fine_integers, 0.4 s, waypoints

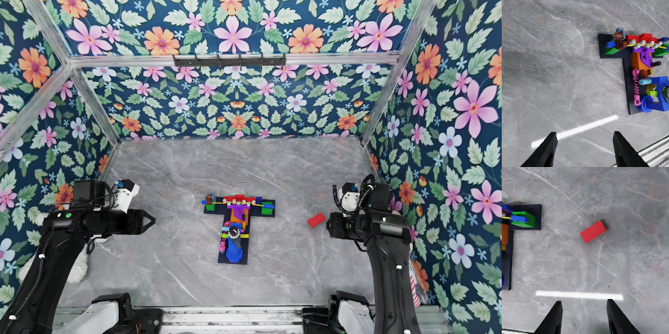R 218 -305 180, 45 18 -88, 0 -98 -20, 42. L 239 257 179, 43 -38 -82, -18 -92 34, 54. Camera -119 -67 883, 62 1 -78, 0 -100 -1
21770,-30529,17955,-28631,749,-6757,4249,23909,25728,17892,26737,-1294,6652,5410

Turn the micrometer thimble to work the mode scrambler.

21733,-30560,17905,-28608,802,-6793,4284,24573,25626,17953,26496,-687,6725,5462
